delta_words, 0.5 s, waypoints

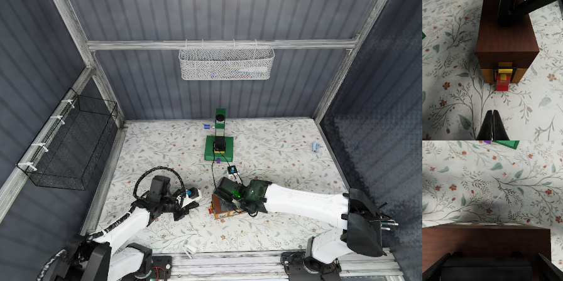R 88 754 340, -6 86 51, 97 -6 23, 92. L -70 805 322, 78 59 22, 24 4 -97, 0. Camera 880, -1 77 63, 100 1 0

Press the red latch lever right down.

R left 7 up 36 near 15 tipaway 1 cw 1 tipleft 3 L right 1 down 5 near 13 tipnear 2 cw 2
